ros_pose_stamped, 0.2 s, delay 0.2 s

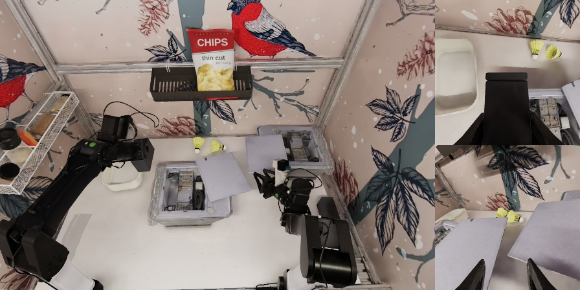R 384 -259 166, 84 52 -12, 48 -83 -28, 44. L 431 184 266, 65 -13 -74, -2 -99 16, 45. Camera -125 -85 900, 67 -1 -74, -3 -100 -1
right_pose: {position: {x: 0.3844, y: -0.2586, z: 0.1656}, orientation: {x: -0.742, y: -0.100, z: -0.605, w: 0.270}}
right_gripper: {position: 0.0440}
left_pose: {position: {x: 0.4309, y: 0.1840, z: 0.2663}, orientation: {x: 0.934, y: 0.018, z: 0.349, w: 0.078}}
left_gripper: {position: 0.0450}

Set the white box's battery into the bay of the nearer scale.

right_pose: {position: {x: 0.3823, y: -0.2524, z: 0.1547}, orientation: {x: -0.682, y: -0.277, z: -0.645, w: 0.204}}
right_gripper: {position: 0.0436}
left_pose: {position: {x: 0.3844, y: 0.1326, z: 0.2532}, orientation: {x: 0.938, y: 0.031, z: 0.333, w: 0.092}}
left_gripper: {position: 0.0000}
